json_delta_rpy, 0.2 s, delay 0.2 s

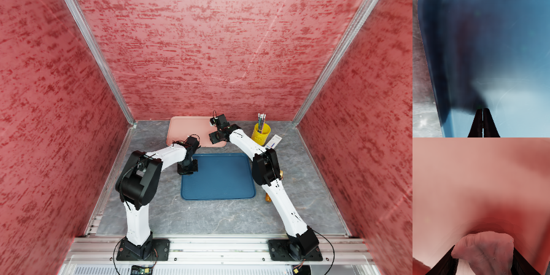R 579 -3 24, 50 25 -83, 45 -89 0, 52. L 339 141 16, 6 -6 -100, 7 -100 7, 0. Camera -52 59 797, 63 -1 -77, 0 -100 1

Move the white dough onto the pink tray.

{"right": {"position": {"x": -0.8, "y": -0.3, "z": -1.4}, "rotation": {"roll": -0.2, "pitch": 0.2, "yaw": -0.1}, "grip": 0.78}, "left": {"position": {"x": -0.6, "y": 0.8, "z": 0.1}}}
